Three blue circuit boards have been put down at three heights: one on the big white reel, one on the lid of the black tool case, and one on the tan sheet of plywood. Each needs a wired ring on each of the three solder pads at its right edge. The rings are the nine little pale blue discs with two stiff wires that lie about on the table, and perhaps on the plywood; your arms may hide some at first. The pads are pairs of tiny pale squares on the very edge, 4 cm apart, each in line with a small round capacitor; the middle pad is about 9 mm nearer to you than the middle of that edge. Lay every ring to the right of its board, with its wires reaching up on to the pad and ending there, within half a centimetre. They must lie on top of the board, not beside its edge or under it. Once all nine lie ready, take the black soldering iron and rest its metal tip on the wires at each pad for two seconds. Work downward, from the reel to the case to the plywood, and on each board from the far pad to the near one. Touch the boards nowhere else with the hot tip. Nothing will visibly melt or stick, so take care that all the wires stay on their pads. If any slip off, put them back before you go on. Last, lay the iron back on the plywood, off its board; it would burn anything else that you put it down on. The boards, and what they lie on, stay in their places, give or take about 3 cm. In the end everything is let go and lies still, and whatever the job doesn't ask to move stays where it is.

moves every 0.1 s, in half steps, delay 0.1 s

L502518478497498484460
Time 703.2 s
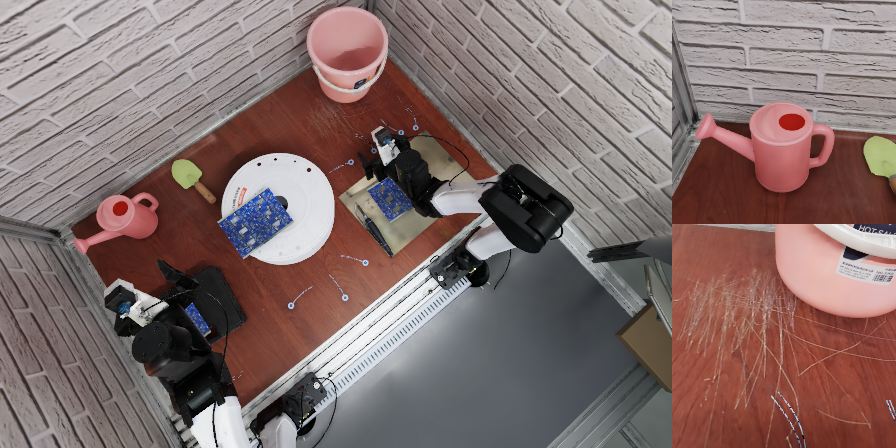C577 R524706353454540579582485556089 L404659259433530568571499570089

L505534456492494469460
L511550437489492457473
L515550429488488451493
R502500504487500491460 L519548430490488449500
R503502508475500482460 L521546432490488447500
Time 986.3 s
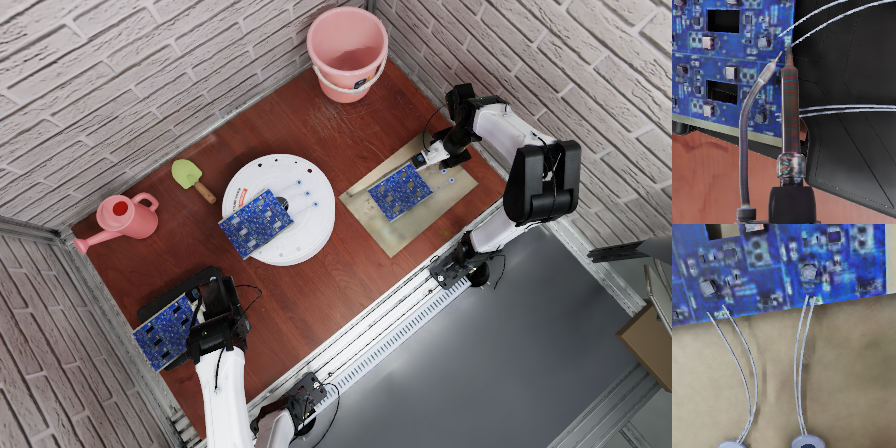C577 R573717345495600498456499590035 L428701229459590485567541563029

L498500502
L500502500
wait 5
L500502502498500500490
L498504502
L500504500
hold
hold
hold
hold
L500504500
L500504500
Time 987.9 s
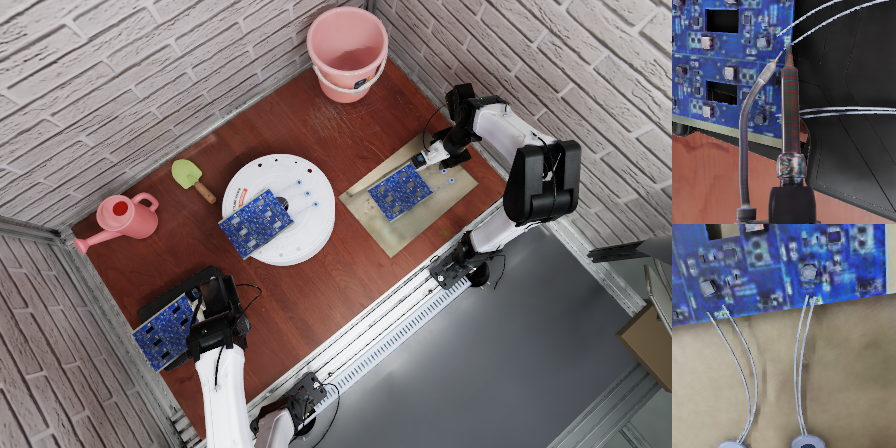C577 R573717345495600498456499590035 L428702229459590484566542562029

L502504500
L502504500
L502504500
L502504500
L502504500
L502504500
L502504500
L502504500
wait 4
L502504500498500496490
L502504500
L502504500
L504502500
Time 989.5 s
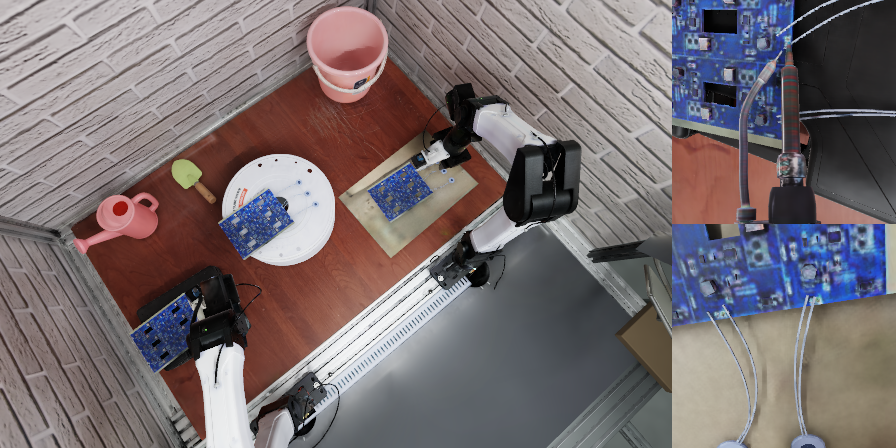C577 R573717345495600498456499590035 L428702229459589483566542562029

hold
L504502500
hold
hold
hold
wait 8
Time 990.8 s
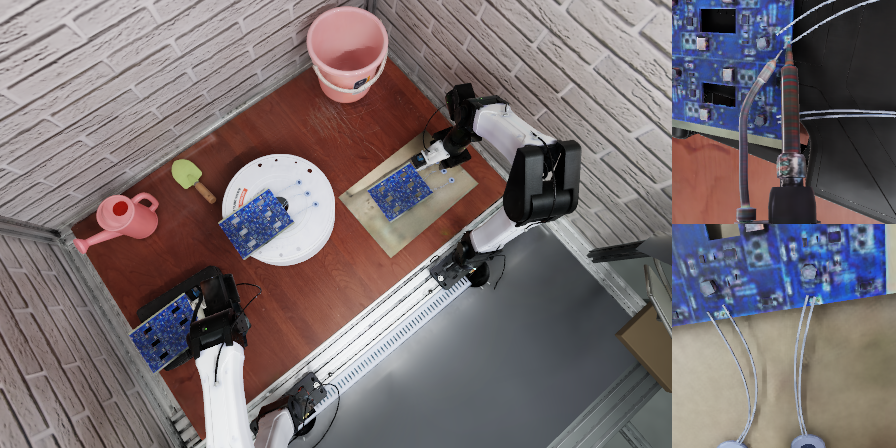C577 R573717345495600498456499590035 L428702229459589483566543562029

hold
hold
hold
hold
hold
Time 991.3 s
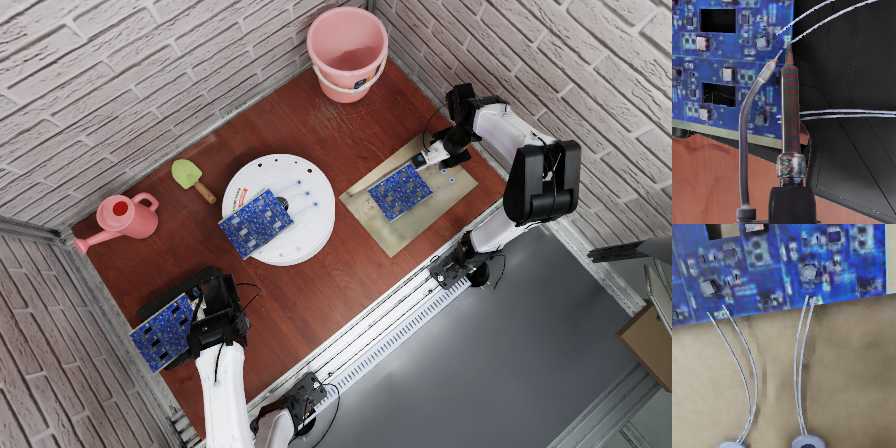C577 R573717345495600498456499590035 L428702229459589482566543562029

hold
hold
hold
hold
hold
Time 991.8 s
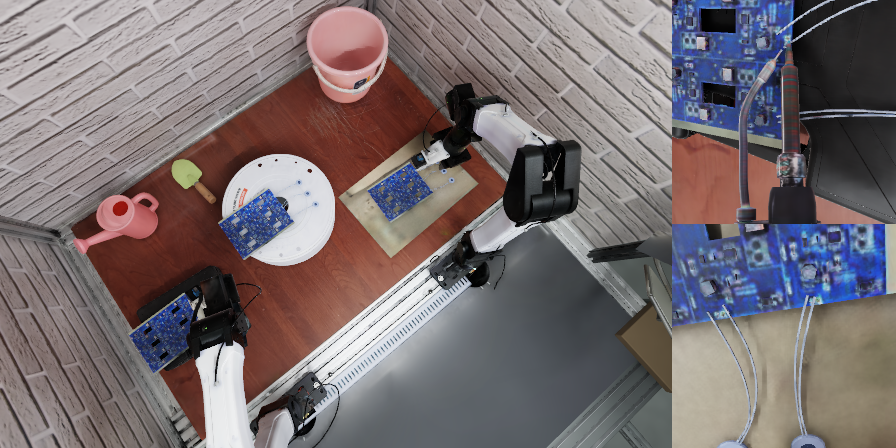C577 R573717345495600498456499590035 L428702229459589482566543562029

hold
hold
hold
hold
hold
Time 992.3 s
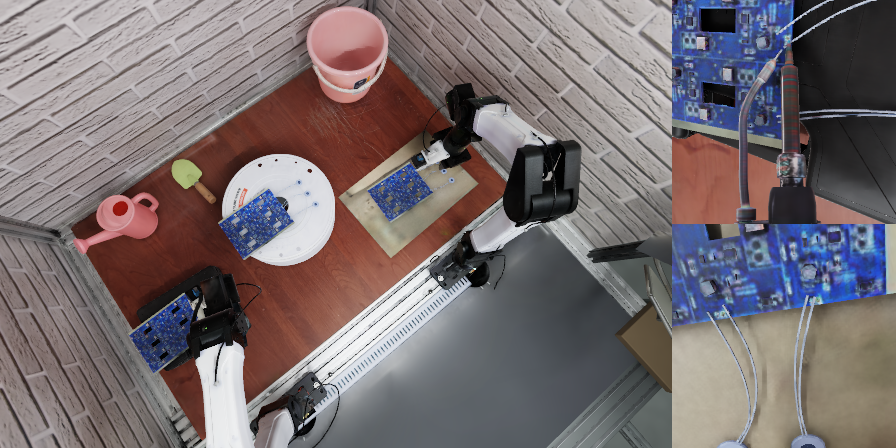C577 R573717345495600498456499590035 L428702229459589482566543562029

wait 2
L502496500502500500490
L500492500
L500488500506500502490
L502486500508500501490
L502484502508500501490
L502480502510500501490
L502476502512500503490
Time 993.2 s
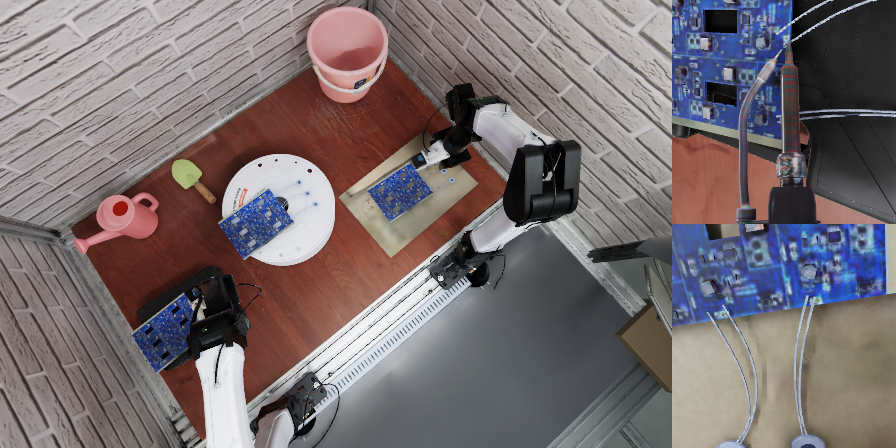C577 R573717345495600498456499590035 L428702229459589483566542562029

L502468500516500505490
L500468500514500505490
L496470500513500507490
L494476498509500507490
L492478499507500508490
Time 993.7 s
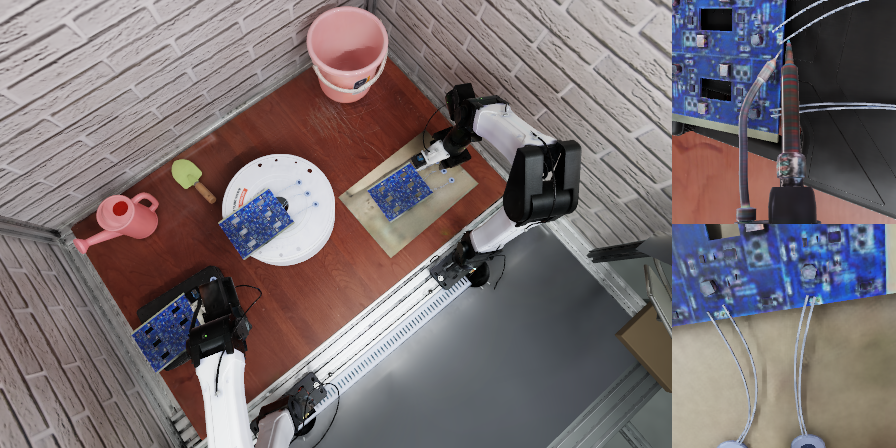C577 R573717345495600498456499590035 L429701229460591487567539564029

L492476499507500508490
L492476499507500508490
L492478499507500508490
L492484499502500506490
L492490499
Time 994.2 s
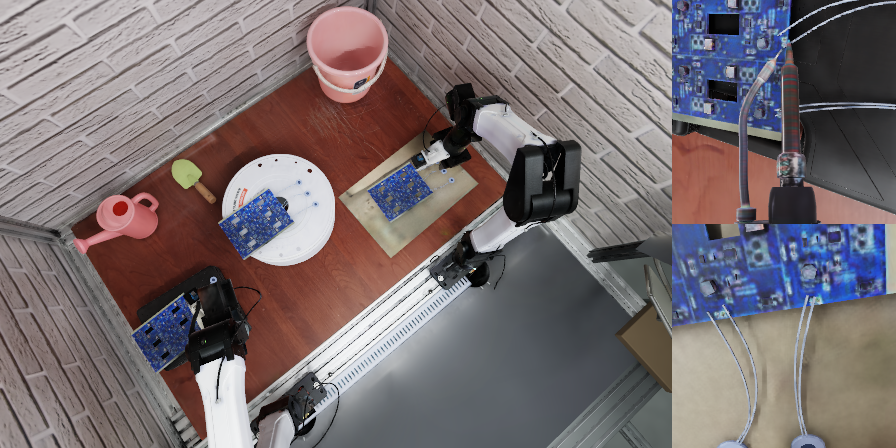C577 R573717345495600498456499590035 L429699229459591490566537565029

L494494500
L496496500
L496496500
L498496502
hold
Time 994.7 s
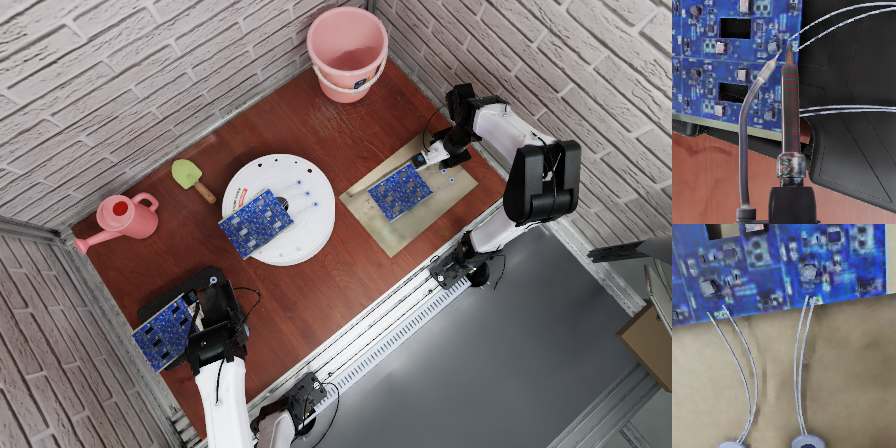C577 R573717345495600498456499590035 L428698229457590489566539565029

hold
hold
hold
hold
hold
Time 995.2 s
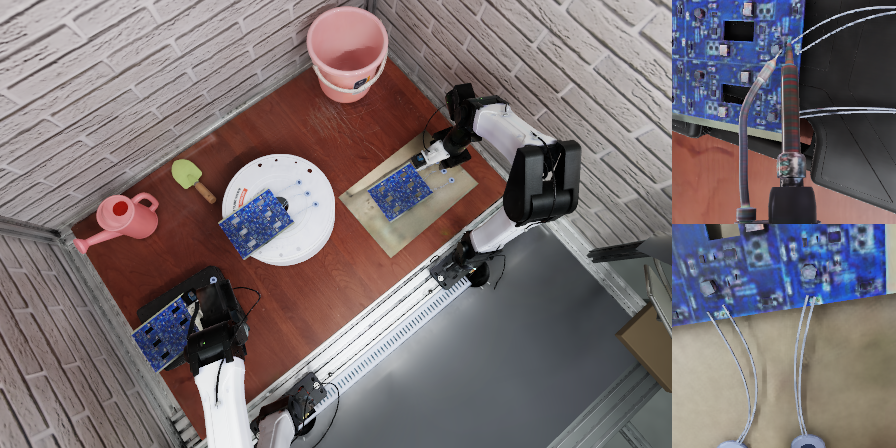C577 R573717345495600498456499590035 L428698229457590489566539565029

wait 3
L511504485504502502490
L518506473504504502490
L518506471504504502490
L518506469504504502490
L516510473
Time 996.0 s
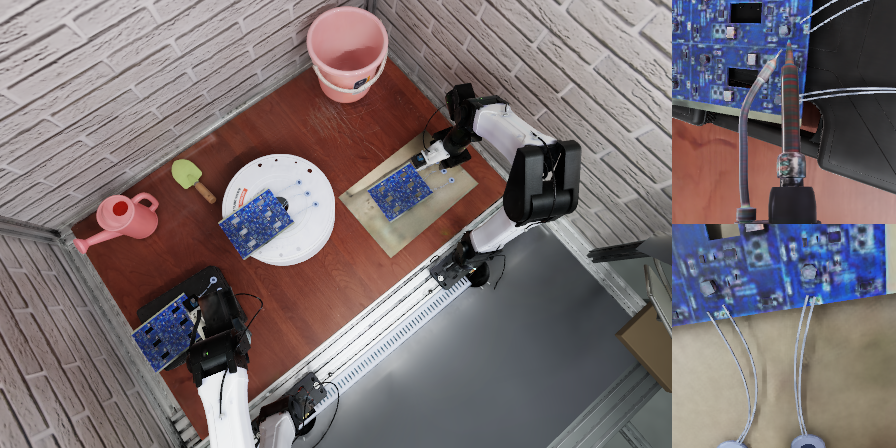C577 R573717345495600498456499590035 L429698226456590491565538565029

L518514471502506500490
L516512475502506500490
L515510479502506500490
L511516487498504498490
L509522489494504496490
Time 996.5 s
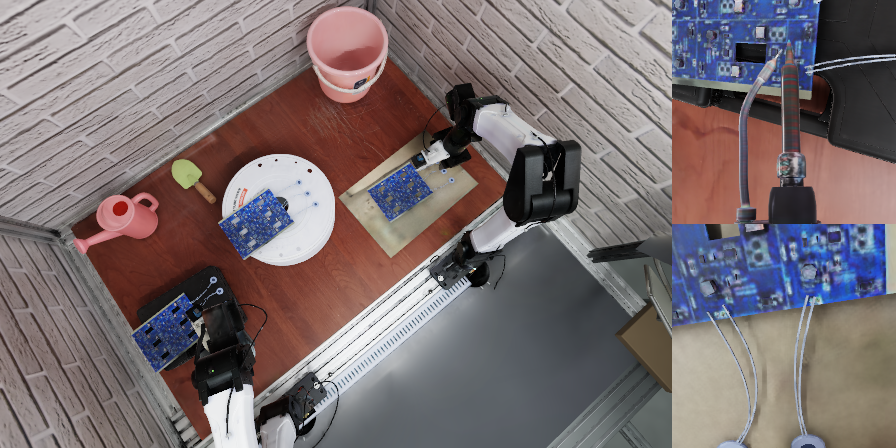C577 R573717345495600498456499590035 L431698222456589494566537565029

L509526491492504497490
L510526493490504495490
L508522493492502497490
L508518495494502496490
L508514495
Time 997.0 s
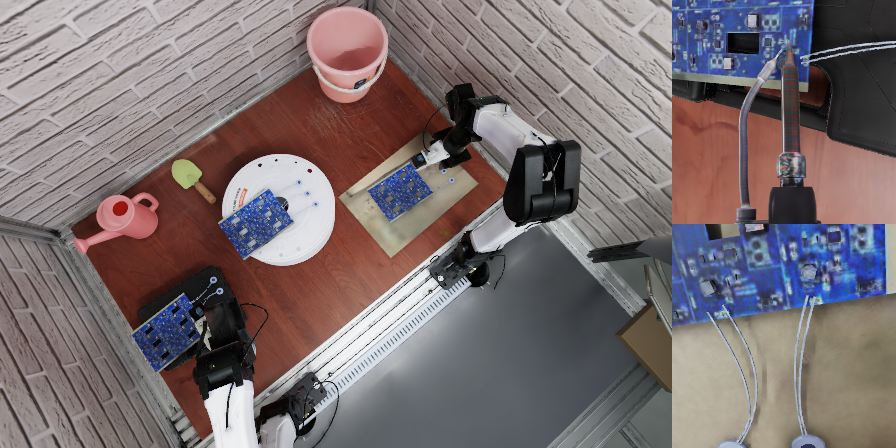C577 R573717345495600498456499590035 L431700221457590491567539563029

L508512495
L506512496
L506512494
L504508496
L502504500
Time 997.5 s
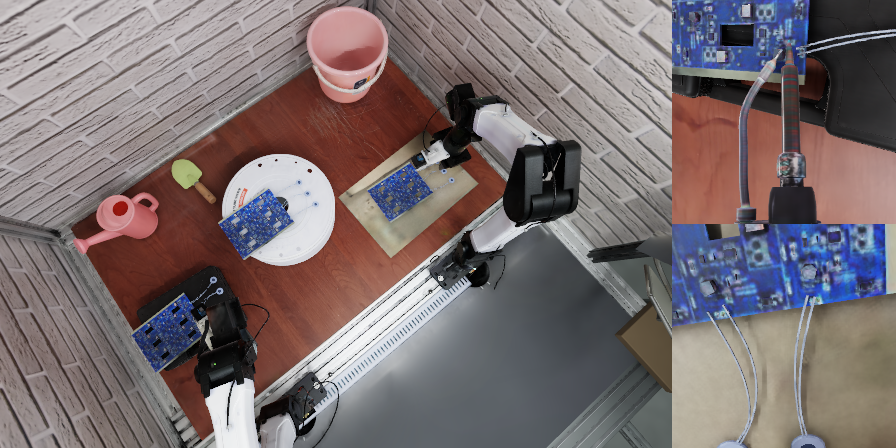C577 R573717345495600498456499590035 L432701221457590490568539562029

hold
hold
L502498504504502500490
L504496504
L504496504
L502496504
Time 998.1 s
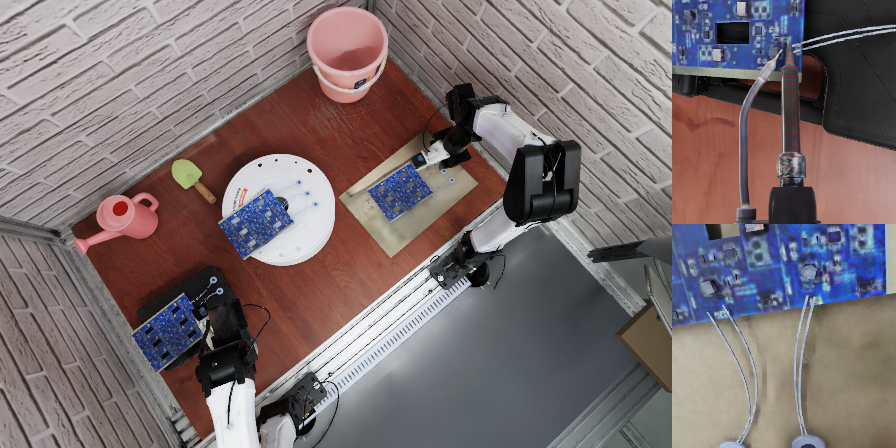C577 R573717345495600498456499590035 L432701221457590490568540561029

L502496502
L502496502
hold
hold
hold
hold
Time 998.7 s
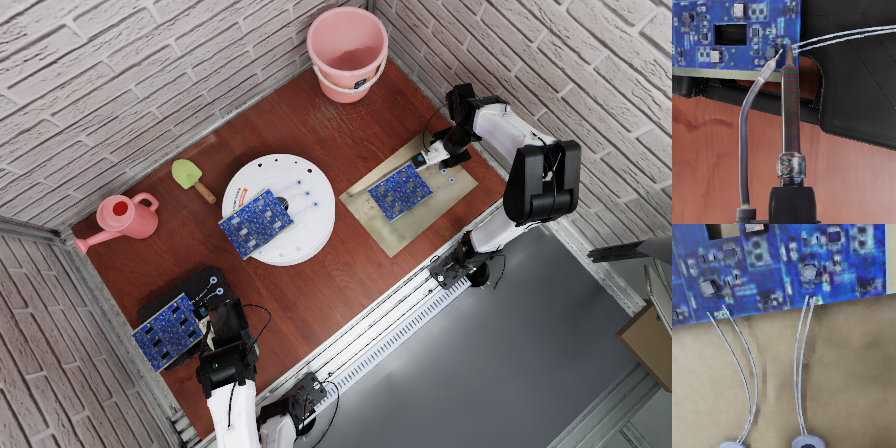C577 R573717345495600498456499590035 L432701221457590491569539562029

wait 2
L500502500
L500504500
L498506500498500500490
L500508500
L500508500496500500490
L500510500
L498510498
L498510498494498498490
L498510498494498498490
L498510498
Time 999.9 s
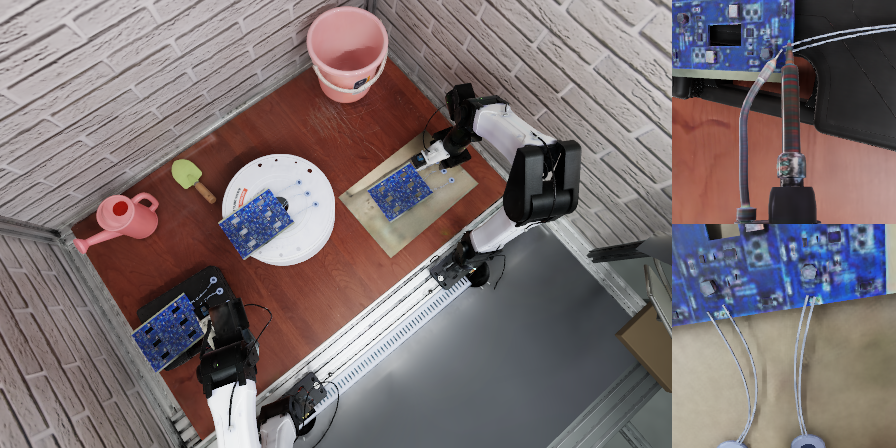C577 R573717345495600498456499590035 L433701221457590491569539561029

L498506498
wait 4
L498502498
L498502498
hold
hold
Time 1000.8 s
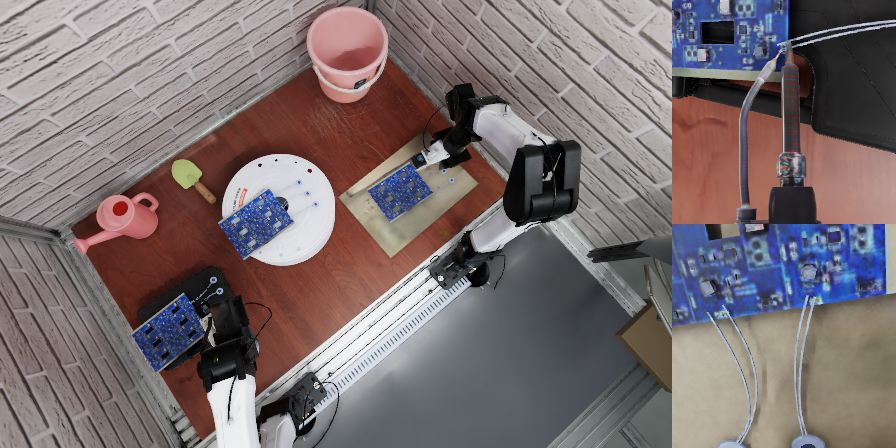C577 R573717345495600498456499590035 L433702221458590489569540560029

hold
hold
L500502498
L500502500498500500490
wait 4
L500502498
L502504498
L502504498
L502504498
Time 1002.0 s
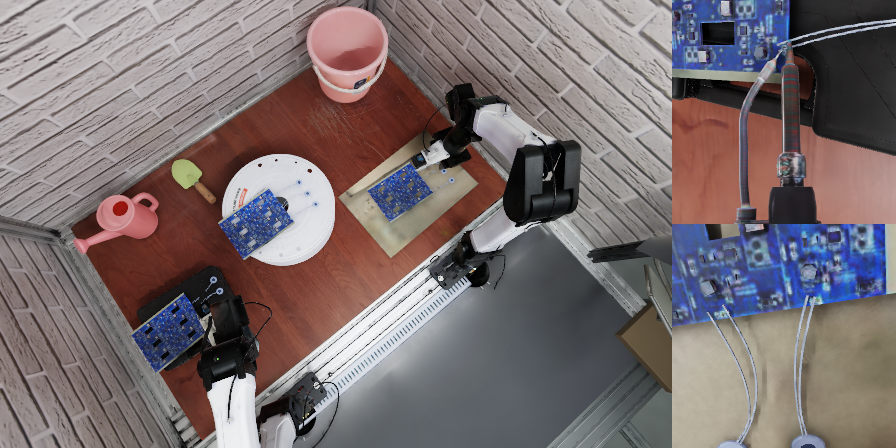C577 R573717345495600498456499590035 L432703221458590489569540560029

L502502498
L502502498
L502502498
L502502498
L502502498
L502502498
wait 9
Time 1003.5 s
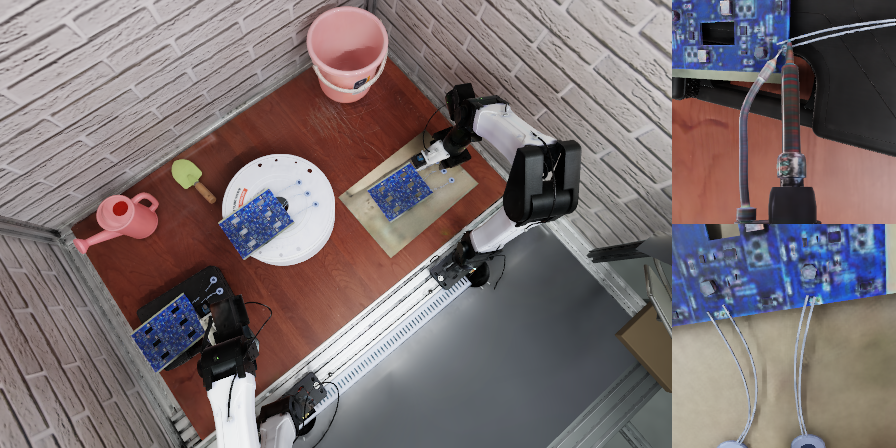C577 R573717345495600498456499590035 L432703221458590488569540560029

hold
hold
hold
hold
hold
